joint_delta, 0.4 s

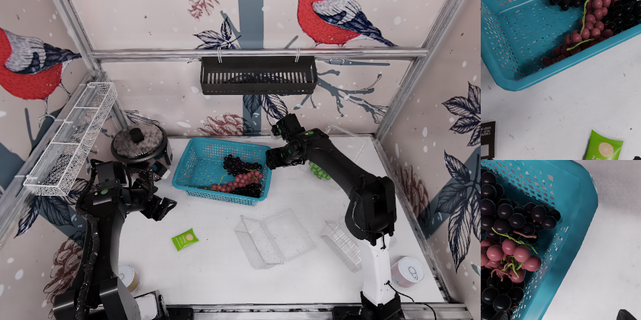R joints 26 124 116 -54 -2 8, 480 -71 146, 41 23 -88, 32 -94 -11, 67. L joints 18 72 60 -51 36 47, 304 299 196, 54 -42 -73, -62 -79 0, 79. Camera -118 61 885, 64 0 -77, -1 -100 -1

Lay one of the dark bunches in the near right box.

R573524560505513147495 L500500500500500500499
